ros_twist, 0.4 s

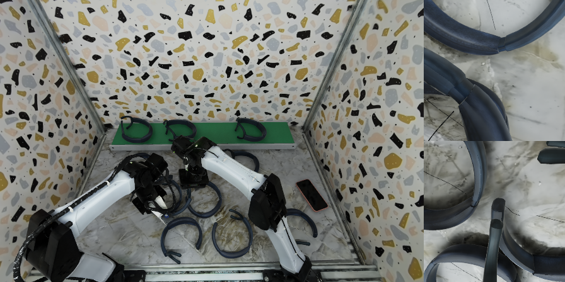R 279 56 146, -2 22 -98, 21 -95 -22, 40. L 209 180 124, -1 -7 -100, -71 70 -4, 20. Camera -144 -25 876, 68 0 -74, -1 -100 0

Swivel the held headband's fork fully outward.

right_twist: {linear: {x: -0.001, y: 0.002, z: -0.004}, angular: {x: 0.04, y: -0.01, z: 0.01}}
right_gripper: {position: 0.000}
left_twist: {linear: {x: -0.004, y: 0.000, z: 0.000}, angular: {x: 0.00, y: 0.00, z: 0.00}}
left_gripper: {position: 0.000}
